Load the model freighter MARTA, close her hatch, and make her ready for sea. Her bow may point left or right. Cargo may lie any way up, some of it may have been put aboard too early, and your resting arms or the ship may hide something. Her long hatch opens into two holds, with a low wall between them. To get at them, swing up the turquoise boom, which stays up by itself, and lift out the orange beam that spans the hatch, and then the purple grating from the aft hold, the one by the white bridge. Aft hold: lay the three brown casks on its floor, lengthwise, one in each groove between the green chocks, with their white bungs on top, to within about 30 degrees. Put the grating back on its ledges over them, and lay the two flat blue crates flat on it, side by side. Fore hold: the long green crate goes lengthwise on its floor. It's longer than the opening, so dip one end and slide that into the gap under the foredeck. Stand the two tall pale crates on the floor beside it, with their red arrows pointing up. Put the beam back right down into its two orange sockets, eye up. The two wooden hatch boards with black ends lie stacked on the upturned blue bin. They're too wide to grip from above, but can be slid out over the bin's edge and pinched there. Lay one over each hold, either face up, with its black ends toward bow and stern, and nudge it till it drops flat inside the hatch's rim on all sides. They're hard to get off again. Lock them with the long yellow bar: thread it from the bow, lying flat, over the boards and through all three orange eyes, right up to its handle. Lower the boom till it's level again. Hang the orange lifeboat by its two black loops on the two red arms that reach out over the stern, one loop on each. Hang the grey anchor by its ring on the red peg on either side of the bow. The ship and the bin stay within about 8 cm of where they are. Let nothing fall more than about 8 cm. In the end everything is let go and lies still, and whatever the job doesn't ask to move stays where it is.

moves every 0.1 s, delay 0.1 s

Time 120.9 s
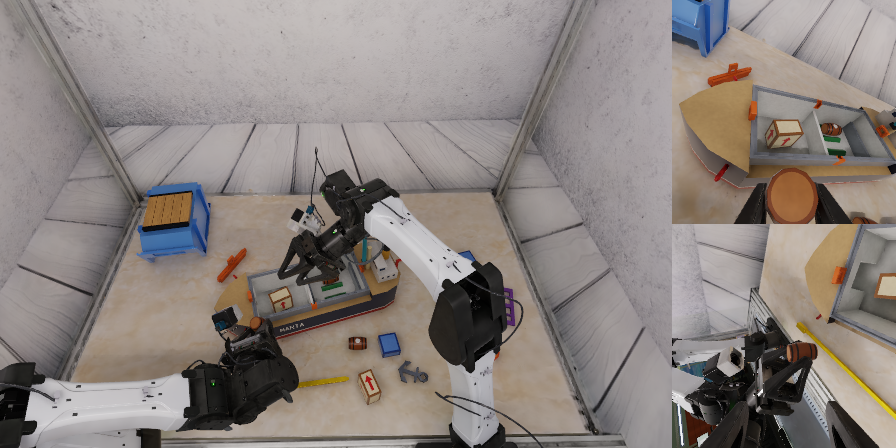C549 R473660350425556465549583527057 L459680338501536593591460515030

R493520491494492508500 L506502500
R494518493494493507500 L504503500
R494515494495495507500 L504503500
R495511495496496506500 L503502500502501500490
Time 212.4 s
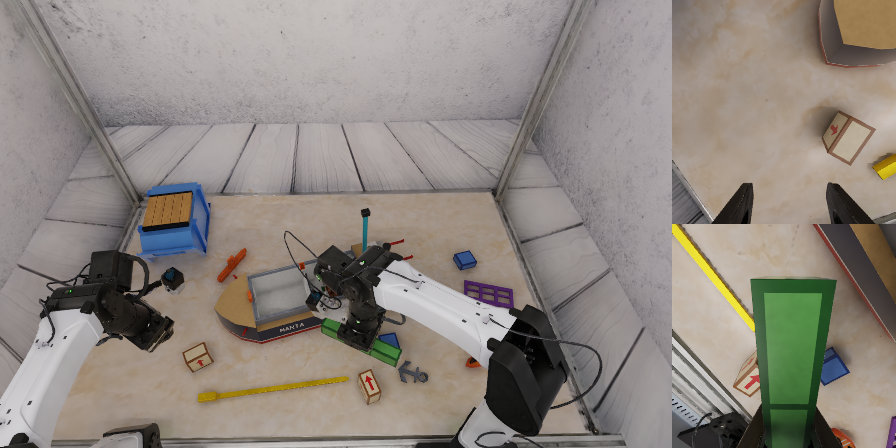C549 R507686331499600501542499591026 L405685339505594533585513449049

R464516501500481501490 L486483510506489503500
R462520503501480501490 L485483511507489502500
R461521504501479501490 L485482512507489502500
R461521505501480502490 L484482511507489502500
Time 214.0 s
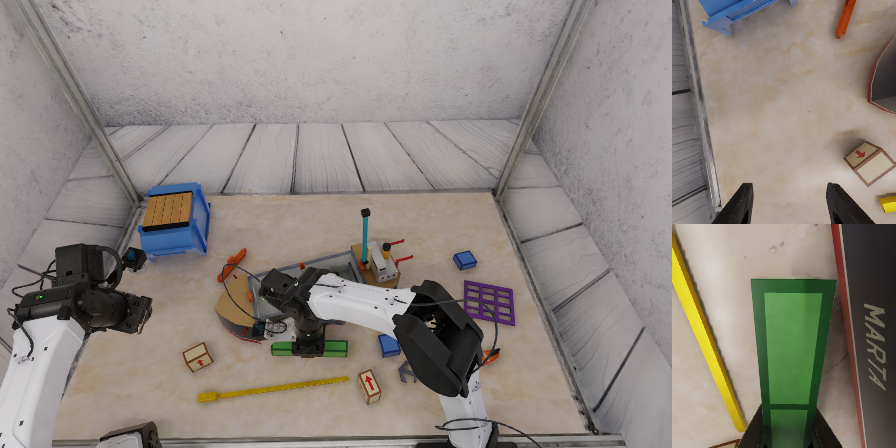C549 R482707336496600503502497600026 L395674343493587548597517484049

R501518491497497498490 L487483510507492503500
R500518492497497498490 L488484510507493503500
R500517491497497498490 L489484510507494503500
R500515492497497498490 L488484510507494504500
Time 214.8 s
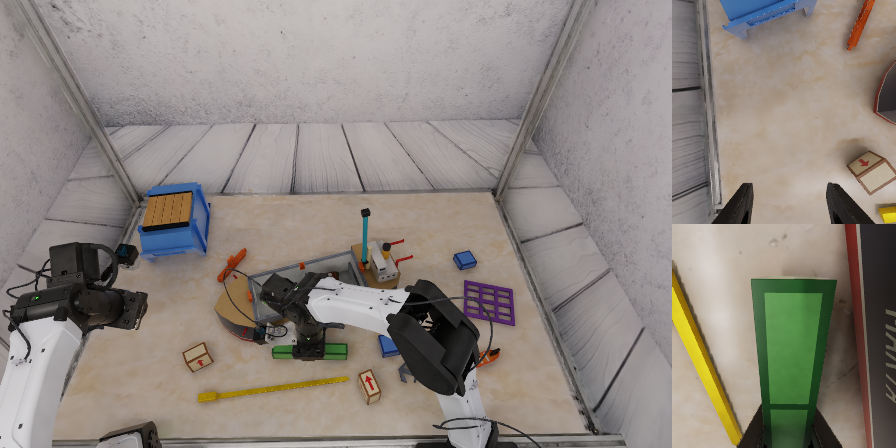C549 R482710336496600503501497600026 L393672344491586550598517490049

R501511491497497498490 L491486509505496503500
R501511491497497498490 L491487508505496504500
R501509492498498498490 L492491507504497503500
R501505494 L494495504502498502500
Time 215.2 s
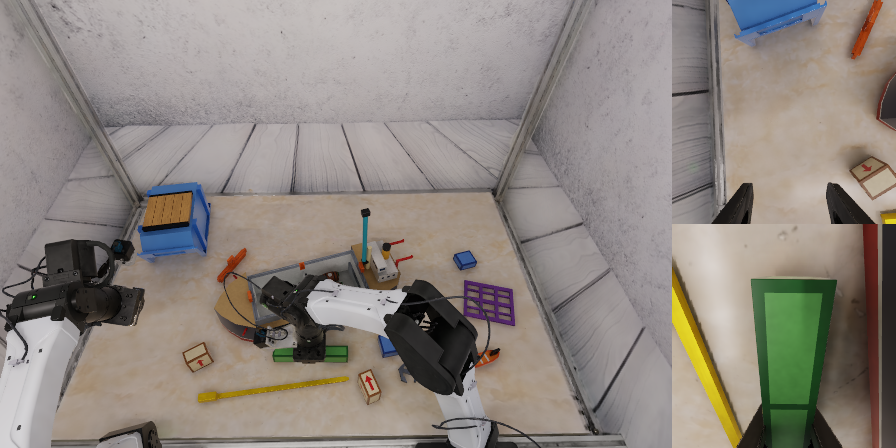C549 R483712334498600501499499600026 L391670346488584553598519493049

R500501498 L496497503
R500500499 L499498502
hold
L501502500
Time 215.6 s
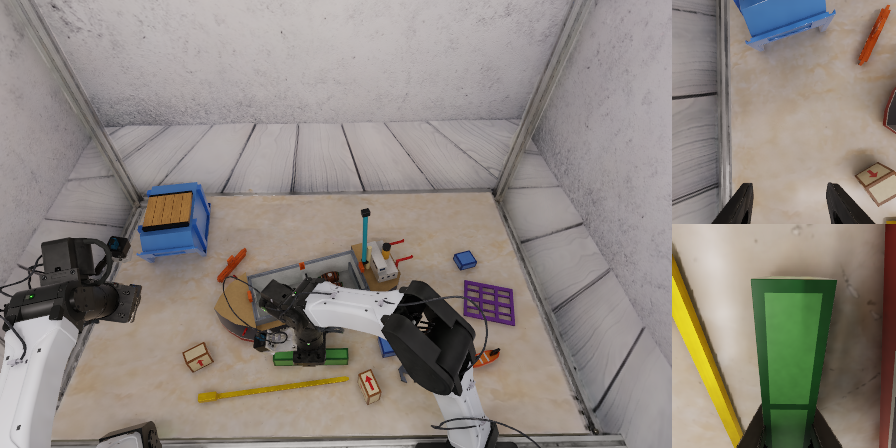C549 R483712334499600501499499600026 L390669346486583554598520494049

L501502500
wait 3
R500500500500500500521
R500500500499500500521
R500499500499500500515
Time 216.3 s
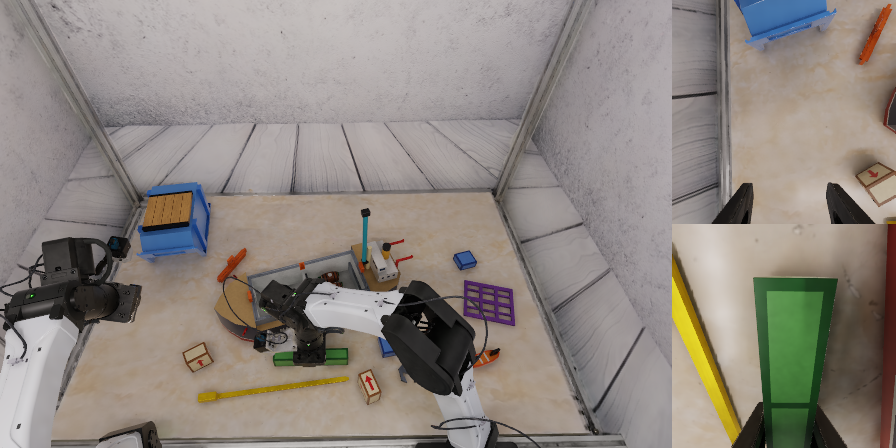C549 R483713333498600501499499600044 L390669347486583554598520494049

hold
R500499501
R500498502
R501493501
R501488501
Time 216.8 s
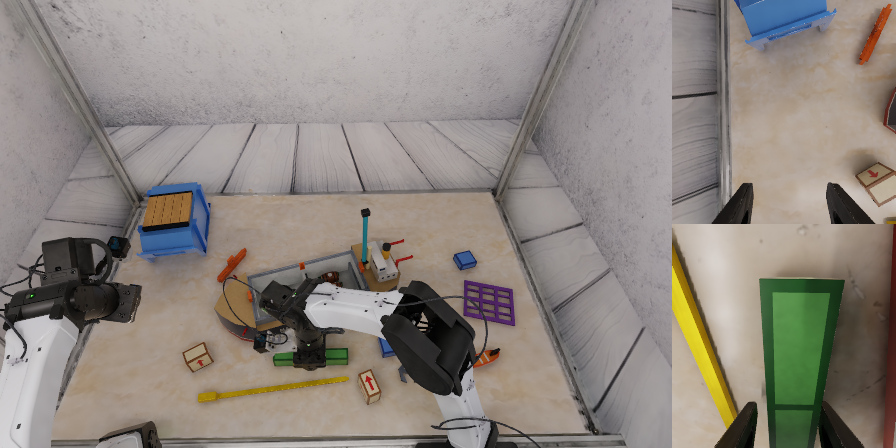C549 R483713333498600500499500600045 L390669347486583554598520494049

R501478501
R500469502
R508465504502505502500
R517464505503510504500
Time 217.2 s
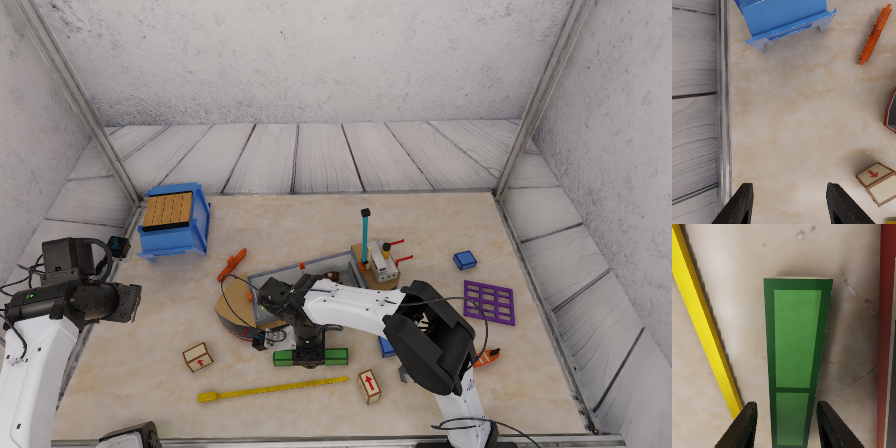C549 R482708333499600500499500600045 L390669347486583554598520494049

R529467506504515505500 L514506497497506500500
R538474507504518505500 L529511495494511500500
R537483507504518504500 L535514493492513500500
R536485508504519504500 L539516489491515500500
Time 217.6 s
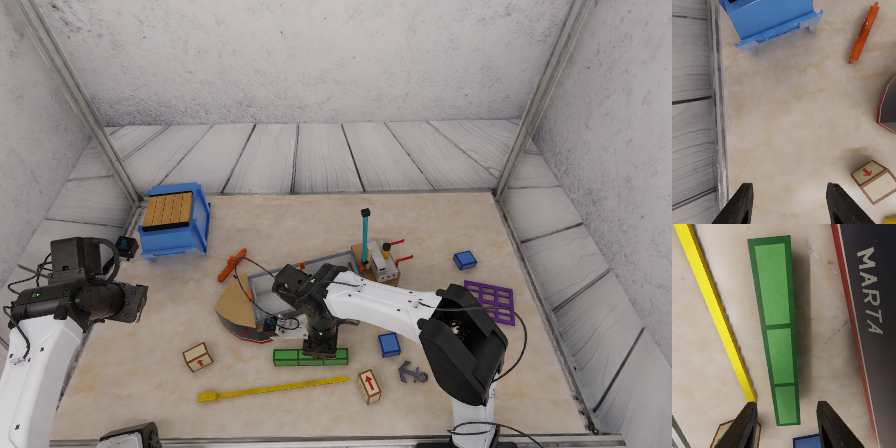C549 R492700334495600503513498599045 L397670347491584553597520484049

R534485509506520505500 L538517487490514500500
R532485511506519505500 L535517487490513500500
R533484511507519506500 L536517487490513501500
R534484513508520506500 L536518487489514502500
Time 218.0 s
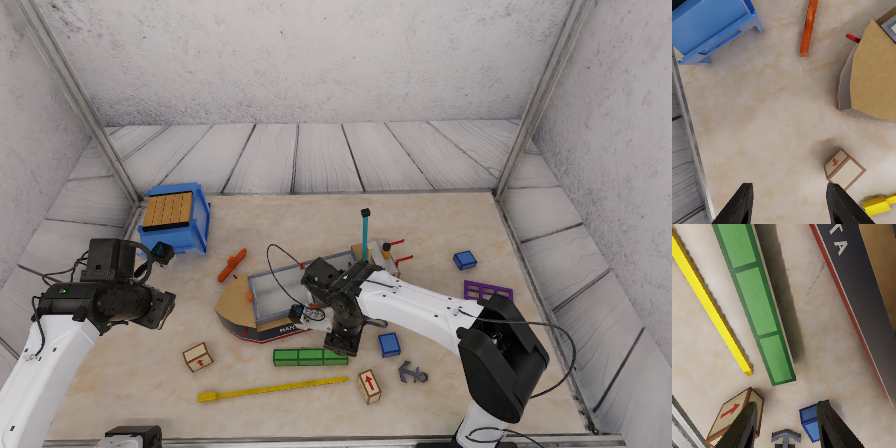C549 R502696336491599507530496595045 L410673346500587549592519466049

R533486511507519505500 L534517487490513502500
R534485512508519504500 L534517487490513502500
R535485512508519504500 L535517486490513502500
R534487511508518504500 L533516487491513503500
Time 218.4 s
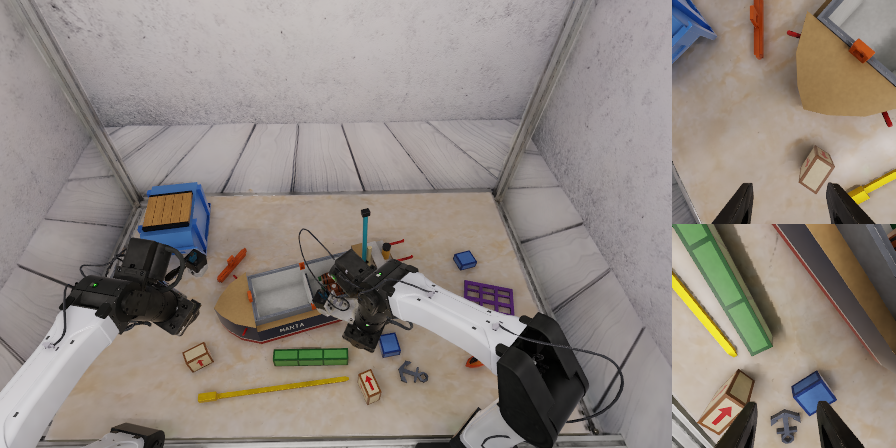C549 R513692338488598513547494588045 L423678344507591542584517448049

R535485511508519504500 L533516487490513503500
R536485512508520504500 L534515487491514504500
R534487511507519503500 L532512489492513504500
R536487510508519503500 L534510490493514504500
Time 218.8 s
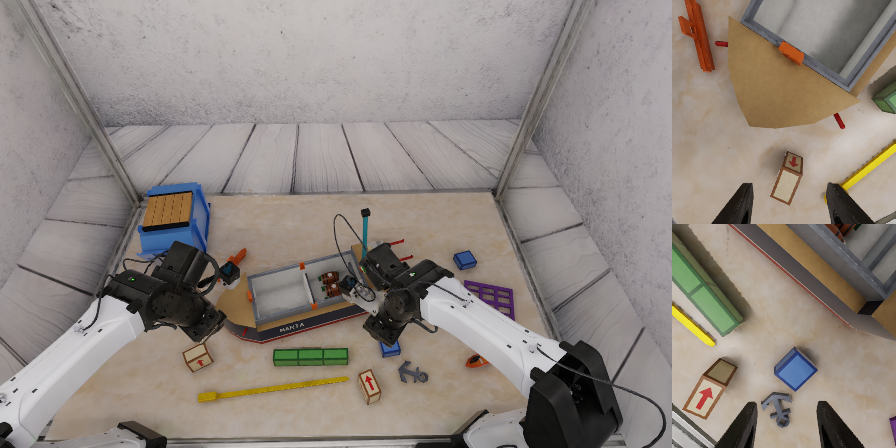C549 R523687341486597522563492577045 L435684341510594531573514433049

R538487509508519502500 L535507492493514503500
R536488508507518502500 L533506492494514503500
R537486509508519502500 L535507492494515504500
R539487508507519502500 L537507491494516504500
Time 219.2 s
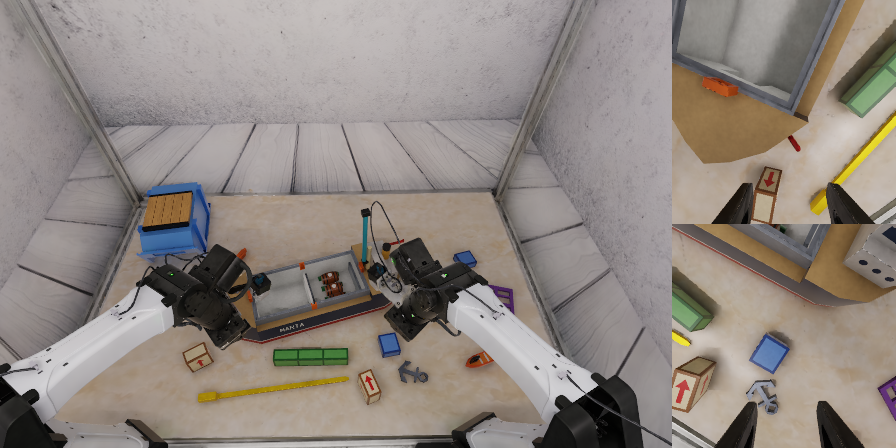C549 R534683343487595529576490565045 L446687339511597523561512422049

R537488507507518501500 L534506492494516504500
R537487507507518501500 L534507491494516504500
R538487507508519501500 L536508490493517505500
R536489507507518501500 L534507489493517505500
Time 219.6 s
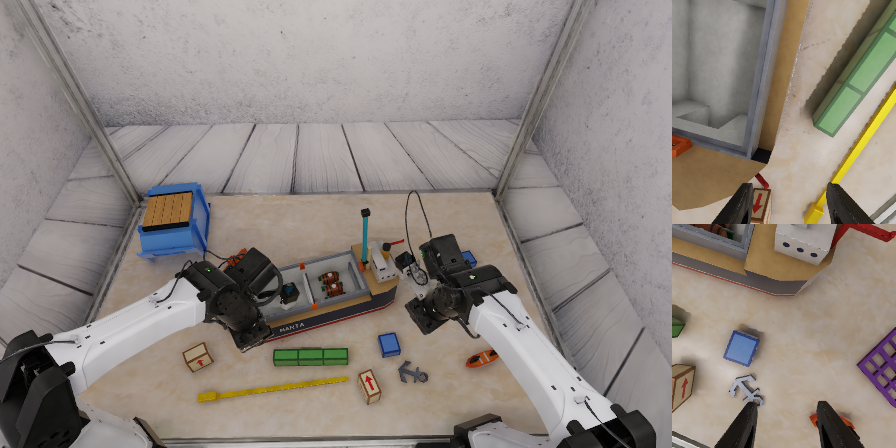C549 R545679345491593537587489549045 L458691338510598517547511412049

R537487507508518501500 L535509488492518505505
R538486508508519501500 L534509487492518506505
R536486508508518501500 L532508487492517505500
R537484509509518501500 L533509486492517506500
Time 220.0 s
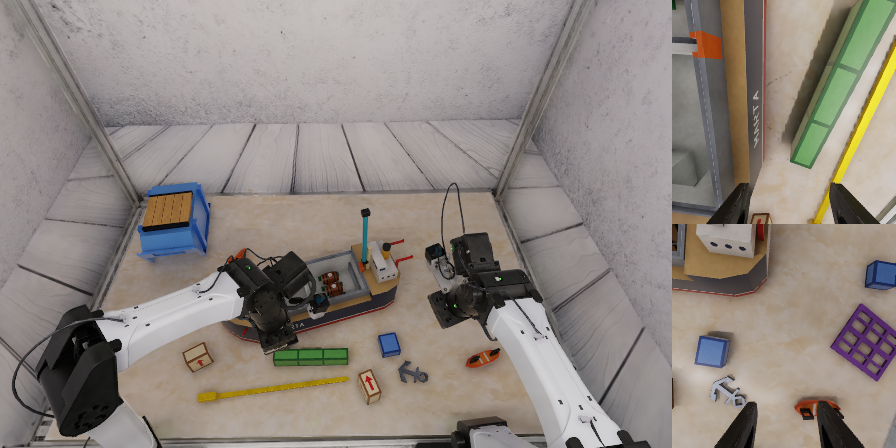C549 R557677346498591542594488531045 L471694338508599511530508405053

R535482510510517501500 L531508486493516506500
R533480512511516501500 L529507487493516506500
R523481512511511500500 L518506487493512505500
R519480512511510500500 L511504488493510505500
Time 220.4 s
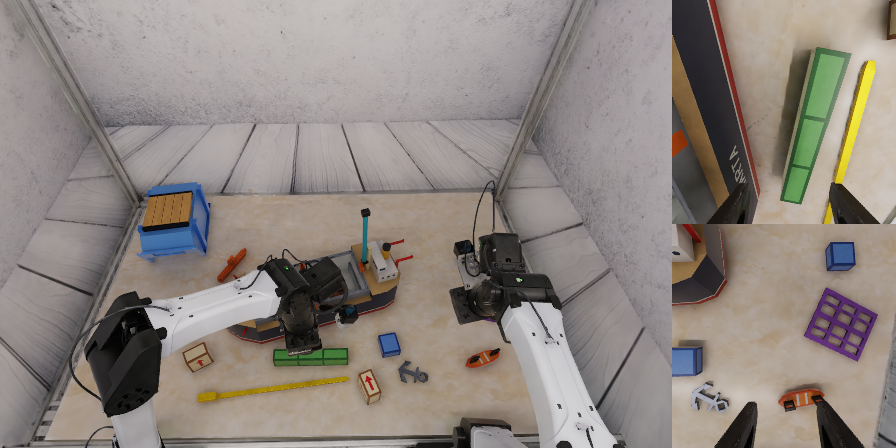C549 R566675347504590544598488515045 L483697337507600507515506401053

R518479512511509500500 L507503488494508505500
R519479511511510500500 L508503488494508505500
R518480511510509499500 L507504487494507505500
R515481511510507499500 L504503488494506505500
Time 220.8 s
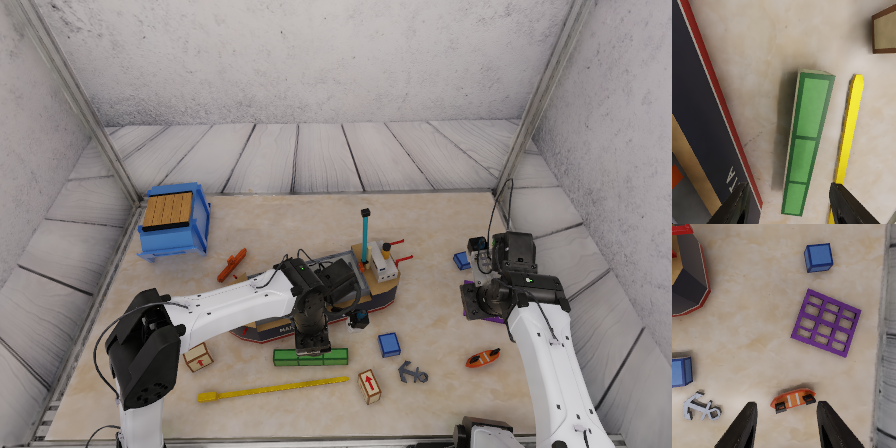C549 R571674348507588547599488507045 L486698336505600506509505401053

R514481510509507499500 L503503488495505504500
R514481510509507499500 L502502488495505504500
R514482510509506499500 L503502488495505504500
R514483510509506499500 L503502489495505504500
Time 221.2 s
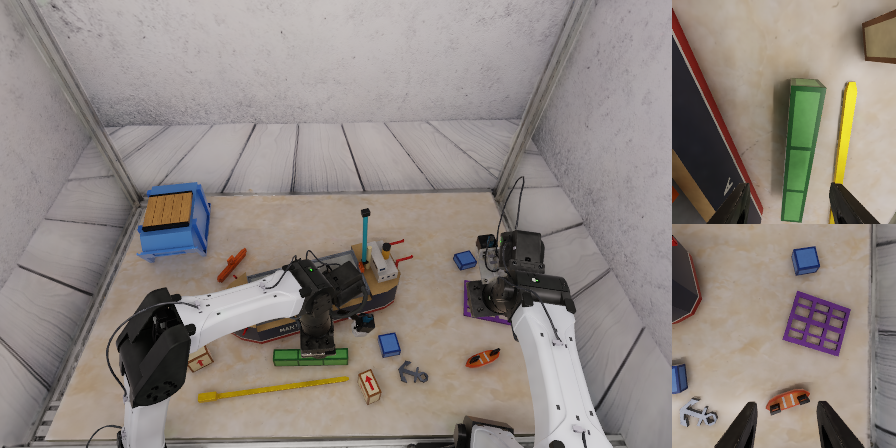C549 R574672348509587548599488503045 L489699335504600505506504400053

R511484509508505499500 L501502490495504504500
R508485509508504499500 L498502490495503504500
R506485509507503499500 L496501490495502504500
R506486509507503499500 L496500490495502503500
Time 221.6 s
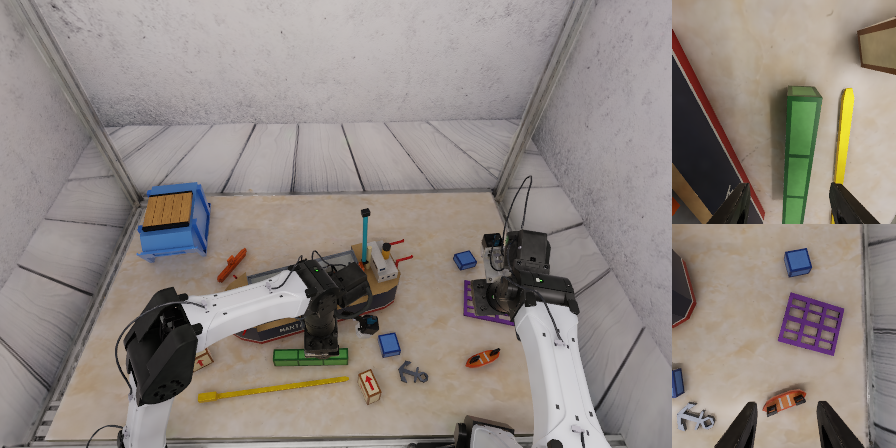C549 R575672348510587549599488500045 L490699335503600504504504400053

R506486509507503499500 L496500490496502503500
R506487508507503499500 L496500490496502503500
R505488507506502499500 L497500492496502503500
R503491505504501499500 L498501494497501502500
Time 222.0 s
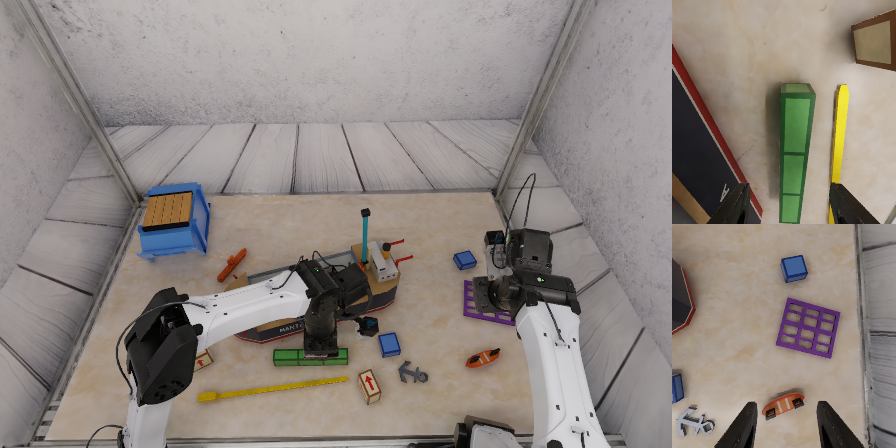C549 R576670350511585552599488498045 L489699334501600502503502400054

R501494503503500499500 L498501497
R500497501 L498501498
hold
hold
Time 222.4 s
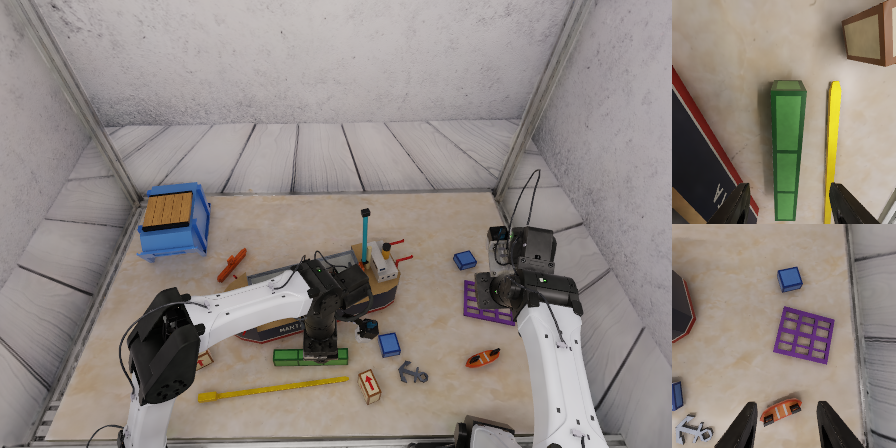C549 R576668351512583555599488497045 L489699333500600500502500400054

R500503499
R500503499
R500503499
R500503499
R500503499
R500503499
R500502499
R500502499 L500511502501501499500
R500502499 L501519503
R500502499 L502521505502502498500
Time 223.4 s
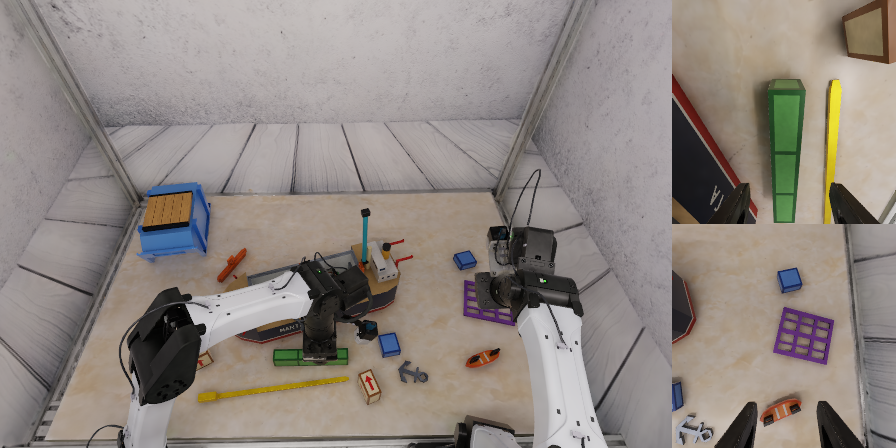C549 R576668351512583555599488497045 L488702332499600499502499400054

R500502499 L505518506503501498500
R500502499 L505516506502501498500
L503516505
L502515504
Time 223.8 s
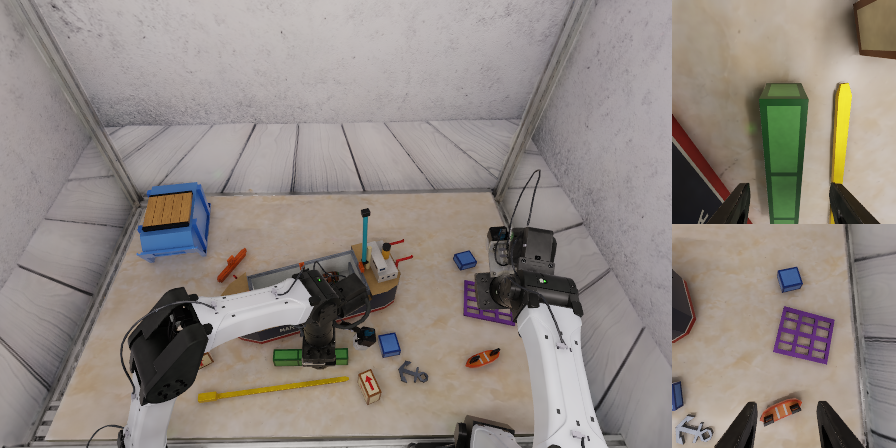C549 R576668351512583554599488497045 L488707332500600500501500400054

L502513504
L502510505
L502510504501500500505
L501510504501500500505
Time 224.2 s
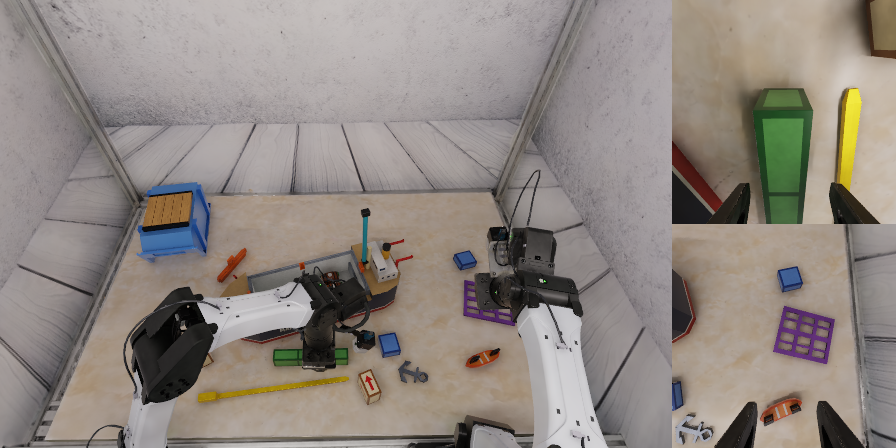C549 R576668351512583554599488497045 L488710332501600500500500400056

L501511503
L500509503
L501506504
L501504504
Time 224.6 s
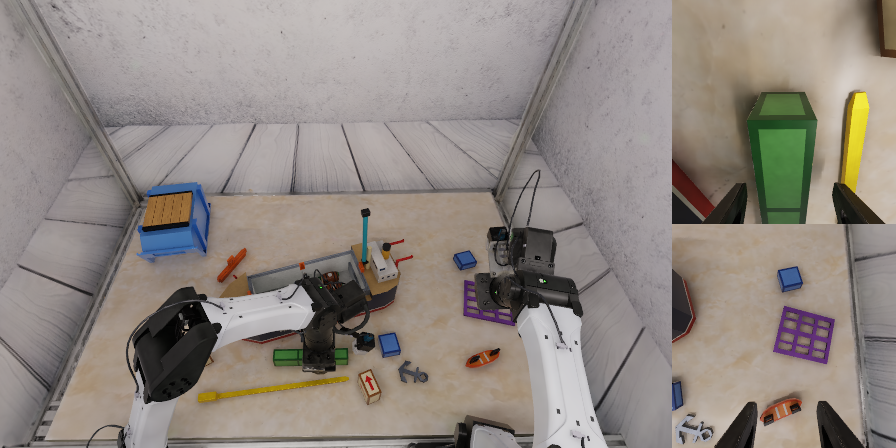C549 R576668351512583554599488497045 L488712332500600500500500400058

L501503504
L501503503
L500503503
L500502503
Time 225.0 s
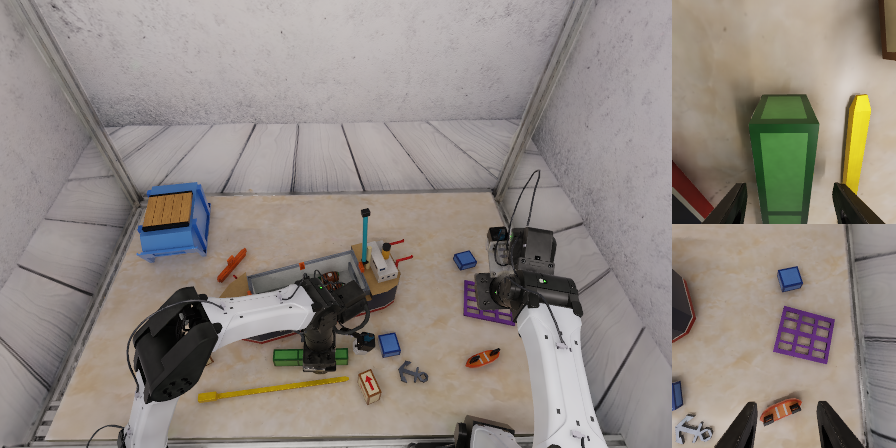C549 R576668351512583554599488498045 L488712333501600500500500400058

L500501503
L500501502
L499500502
L499500502
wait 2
L500499500500500500460
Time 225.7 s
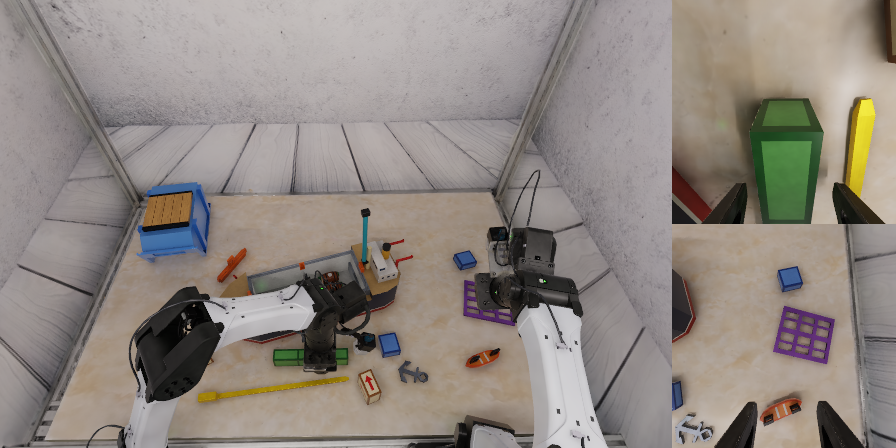C549 R576668351512583554599487498045 L489713333501600501500501400058

L500500500500500500460
L500500500500500500476
L500500500500500500491
L500500500500500500491
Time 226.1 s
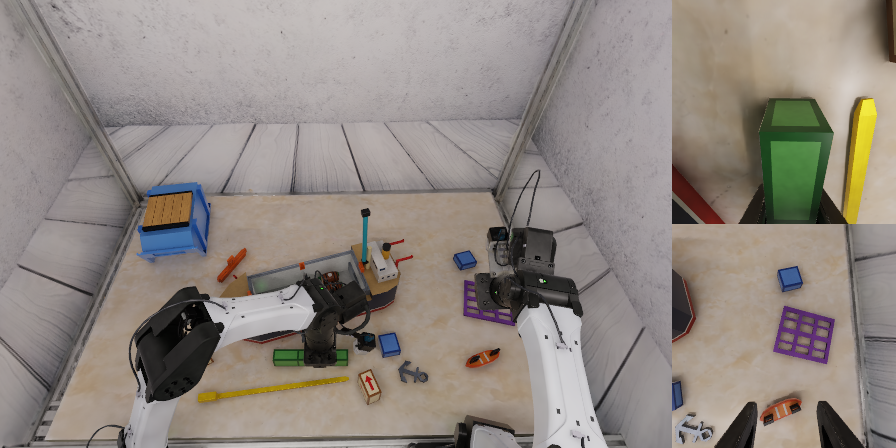C549 R576668351512583554599488498045 L489713333501600501500501400026

L500499500500500500491
L499495500
L499490499
L499481499
L500472500
L501472501
L502475501
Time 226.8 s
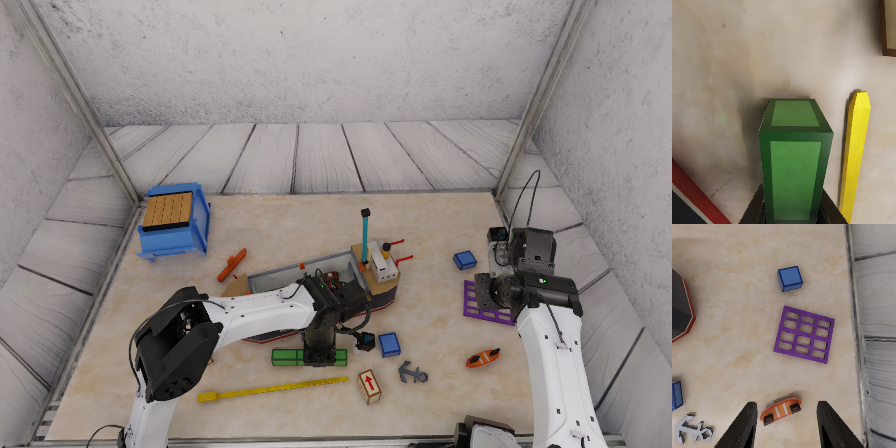C549 R576668351512583554599488498045 L489710333500600500500500400026

L500481499
L499483499
L501483501
L502483502
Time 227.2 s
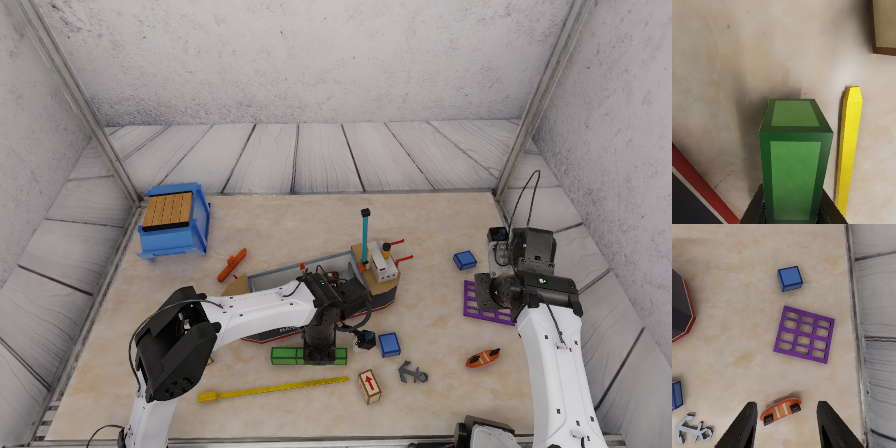C549 R576668351512583554599488498045 L488709332498600499500499400026

L503483502502500497490
L503483502502500497490
L503485502502500497490
L502488501
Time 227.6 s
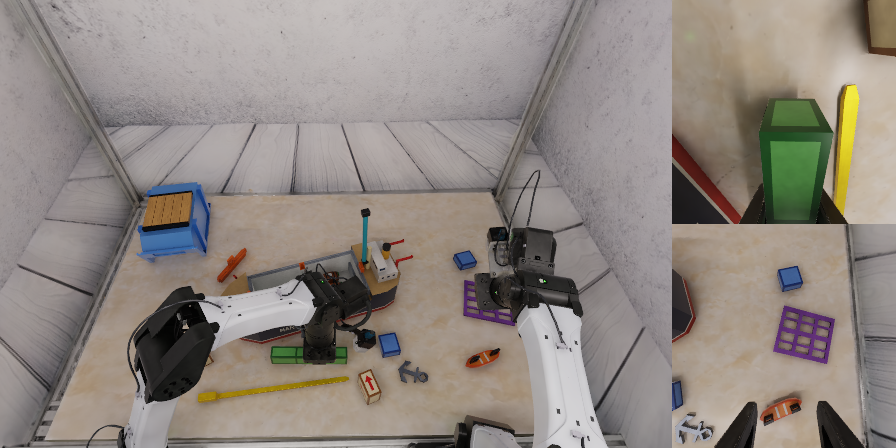C549 R576668351512583554599488498045 L488707333499600500500500400026

L501494500
hold
hold
hold
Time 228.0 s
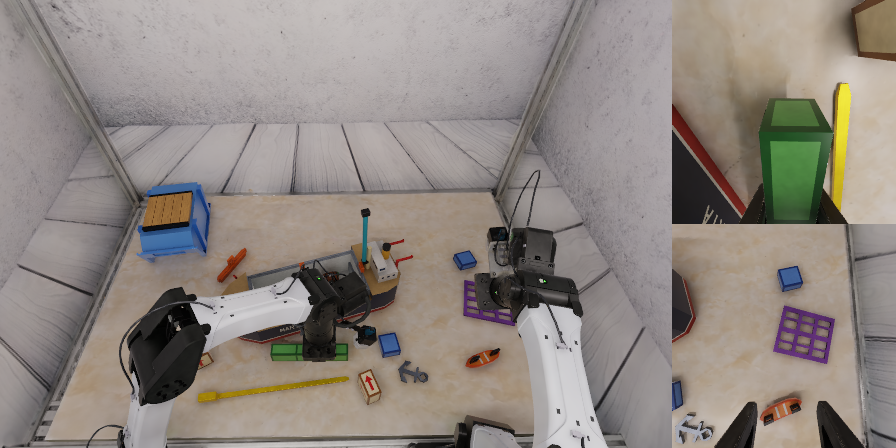C549 R576668351512583554599488498045 L488705333501600501500501400026

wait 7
L498480508499498499490
L497458516499496497490
L496442526499494495490
L491439530498492493490
L486456530497492494490
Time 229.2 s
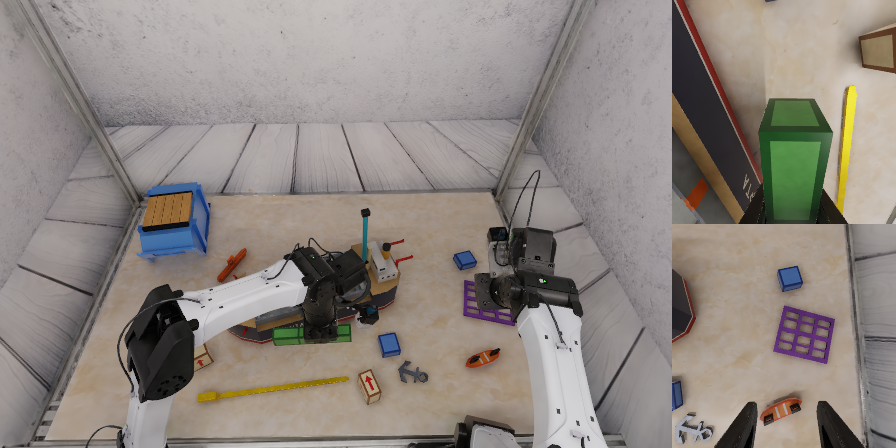C549 R576668351512583554599488498045 L490689342508600505506505400026

L485474528496492494490
L488488526495493494490
L491498530496493493490
L495504533497494492490
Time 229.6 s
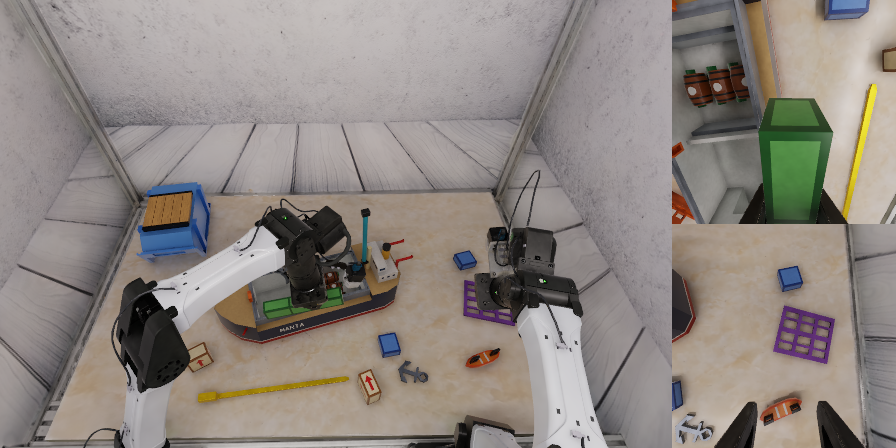C549 R576668351512583554599488498045 L485679353515599507517505402026

L497509533497494493490
L500509529498495493490
L504507526499496493490
L505504521500498493490
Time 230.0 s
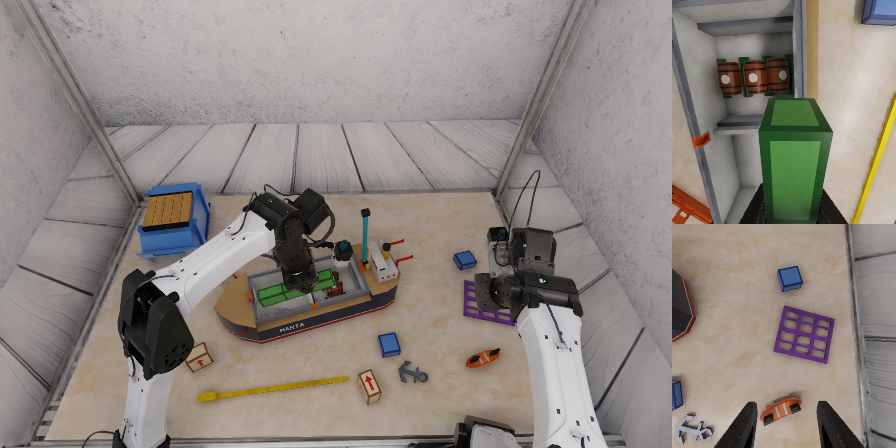C549 R576668351512583554599488498045 L481681362518598507525502403026

L506503519500498493490
L506504517500499494490
L506505515499499494490
L506505514499499495490
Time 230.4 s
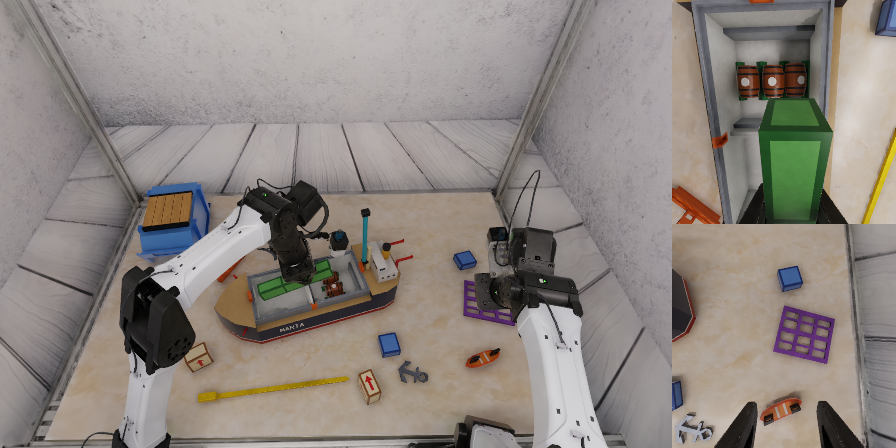C549 R576668351512583554599488498045 L480680367521597509528503404026

L505505513499499495490
L505505513500499495490
L505505512500499495490
L506506510500500496490
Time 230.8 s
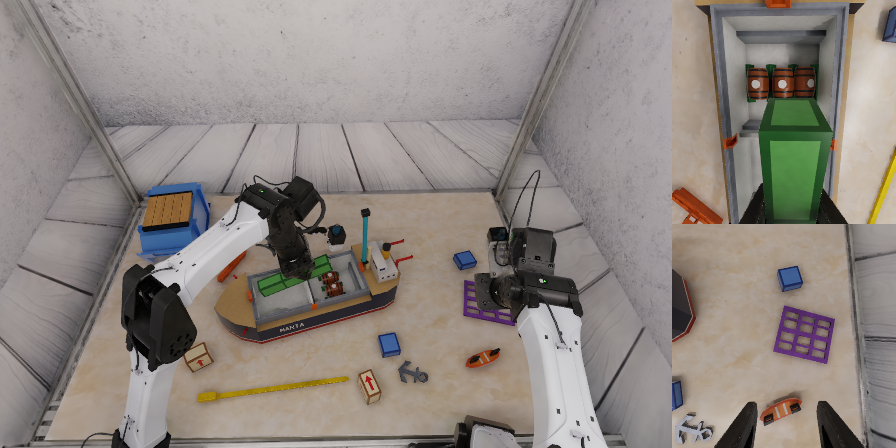C549 R576668351512583554599488498045 L480680370523597510530503405026

L507506508499500496490
L507506506499501497490
L507506505499501497490
L506506505499501497490
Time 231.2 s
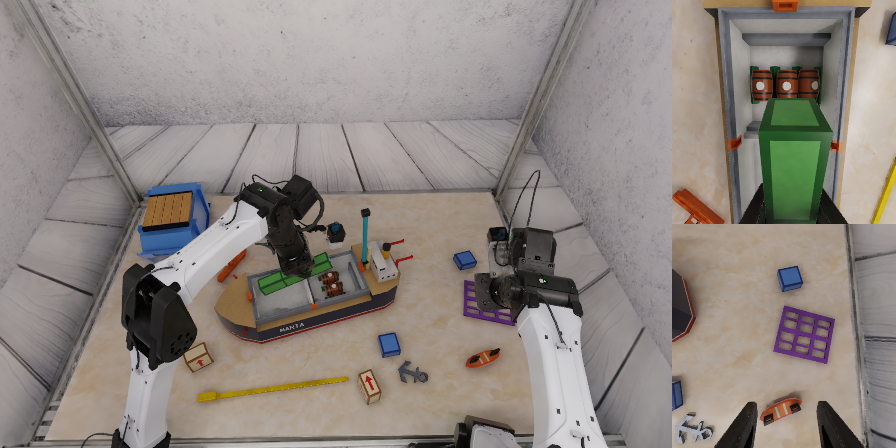C549 R576668351512583554599488498045 L480680370524597510530503405026

L506506505499500497490
L506505504
L504503503
L503500502
